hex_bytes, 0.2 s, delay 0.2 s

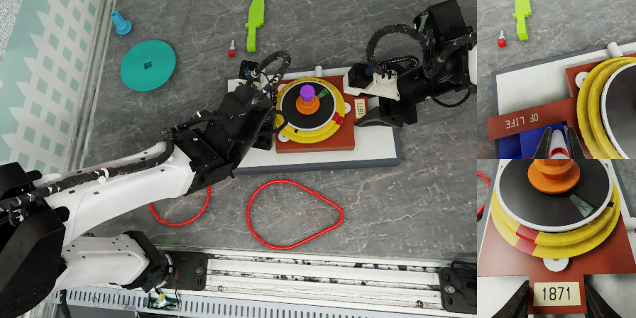R 110 662 312, -71 70 2, 4 1 100, 50. L -87 637 312, 20 70 68, 96 0 -28, 11. Camera 712, -19 93 32, 98 20 0

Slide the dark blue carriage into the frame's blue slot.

800800800800800800E5C81D7ED68C81A7F8805C46
